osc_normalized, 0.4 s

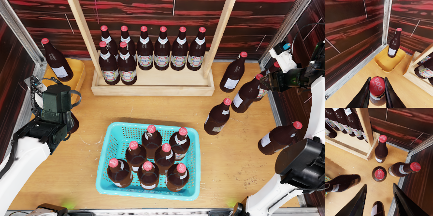R 449 -419 265, 58 27 -77, 43 -90 1, 56. L 368 348 245, 69 59 -42, 65 -76 0, 29. Camera -7 -12 867, 48 -4 -88, -1 -100 3

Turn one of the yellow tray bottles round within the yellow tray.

[0.103, 0.026, -0.140, -0.004, -0.003, 0.000, -0.20, -0.012, 0.003, -0.110, -0.003, 0.013, 0.000, 1.00]
